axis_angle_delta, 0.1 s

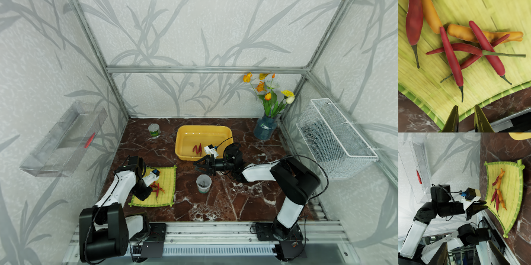R 250 66 167, -1 99 -13, -2 -13 -99, 43. L 153 325 51, -1 0 -100, -56 -83 1, 17. Camera -128 59 868, 64 -1 -76, 0 -100 0

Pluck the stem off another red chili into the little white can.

right position: 0.0 0.0 0.0; gripper: 4.4
left position: 0.5 0.1 -1.4; rotation: 0.22 -0.95 -0.21 0.7; gripper: 1.8
